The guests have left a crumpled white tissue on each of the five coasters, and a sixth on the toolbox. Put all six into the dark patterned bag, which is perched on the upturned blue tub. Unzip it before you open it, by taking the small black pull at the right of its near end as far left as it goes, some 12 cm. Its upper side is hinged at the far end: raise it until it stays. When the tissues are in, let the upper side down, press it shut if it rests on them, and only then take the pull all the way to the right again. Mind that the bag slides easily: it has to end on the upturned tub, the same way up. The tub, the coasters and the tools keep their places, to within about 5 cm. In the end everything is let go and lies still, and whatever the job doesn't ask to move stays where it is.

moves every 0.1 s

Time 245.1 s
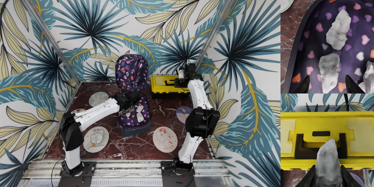C553 R572650387498580560600500504044 L476669342490590542594494534064

R434488467507481493500 L451440458496507497518
R435493470508481493500 L438461449494508499515
R434492472508480493500 L435481446492508501506
R433492473509481493500 L437497446491509501500
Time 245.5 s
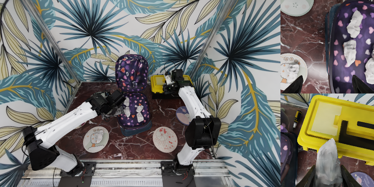C553 R548652376487579560596496527044 L457656327494592540596494528082

R434491473510481493500 L441502447491510500500
R434497476510481493500 L447516452492510498500
R435502480510481494500 L453528455492511498500
R436510488510482494500 L464545464493511498500
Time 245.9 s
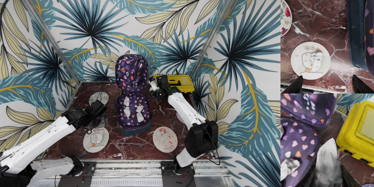C553 R524655368476577559587490549044 L438664309495595530598499521082

R437516494510482495500 L476553474494511496500
R440523500510482495500 L486548485497510495500
R443533503509482495500 L493540492499509494500
R460542504502487493500 L500523500502508493500
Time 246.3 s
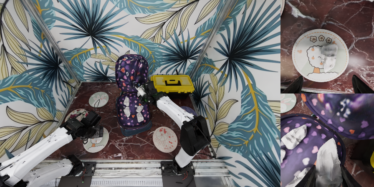C553 R503664365467575557574484565044 L429682301496598522599501513082

R475543503496493492500 L503513504503506494500
R490530504496497493500 L505503506504504494500
R497516504497499495500 L505498506504502495500
R500501502 L504496505503500496500
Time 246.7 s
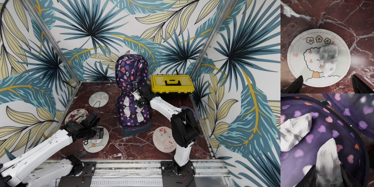C553 R499676366469581550570484570044 L429685301499597523600499509082

R501495501 L503496504502500496500
R501496500 L502496503502499497500
R502497499 L502496502502499497500
R502497499 L502497502502499497500
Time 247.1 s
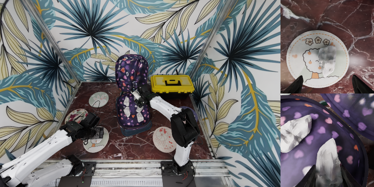C553 R499676366469581550570484570044 L430684301501597524600497508082

R502497499 L501498501
R501497499
R501497500
R500496500
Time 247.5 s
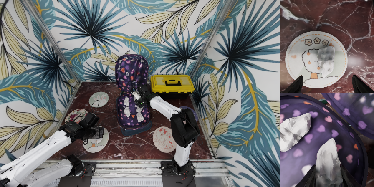C553 R499676366470581550569483570044 L430684302502597525599495509082

R500496500
R499496500
R499497500
R499497500
R500497500
R500497500
R500497500501500501516 L500509504498499501500
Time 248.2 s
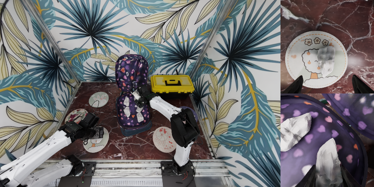C553 R499676366470581550569482570046 L430684302502597525599495509082

R500497500501500501516 L500519508496499502500
R502486502502499503511 L500528509495499502500
R504475504502497505500 L500532509494500502500
R511453509504494510500 L502528508496501501500
